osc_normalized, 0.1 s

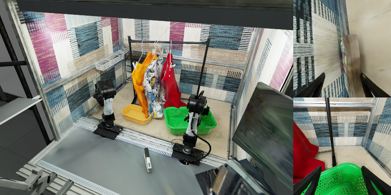R 370 -311 153, 100 -4 -6, -4 -100 -3, 90. L 207 542 73, 42 52 -74, -14 -77 -62, 81. Camera -884 -374 969, 78 33 -53, 39 -92 0

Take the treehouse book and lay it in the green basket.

[0.000, 0.000, 0.000, 0.000, 0.000, 0.000, -1.00, 0.000, -0.002, -0.002, 0.000, 0.000, 0.000, -0.79]
